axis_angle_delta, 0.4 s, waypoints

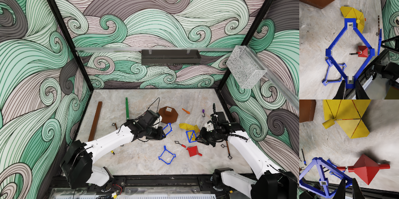R 205 -217 115, 19 42 -89, -44 -77 -46, 11. L 209 -9 158, 14 -66 -74, -26 -74 62, 17. Camera -135 75 876, 65 -1 -76, -1 -100 1

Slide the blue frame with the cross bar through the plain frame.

right position: 2.1 6.7 0.8; rotation: 0.86 -0.50 0.10 15.8; gripper: 0.0
left position: 1.1 -2.1 3.0; rotation: -0.96 -0.28 -0.07 7.4; gripper: 0.0
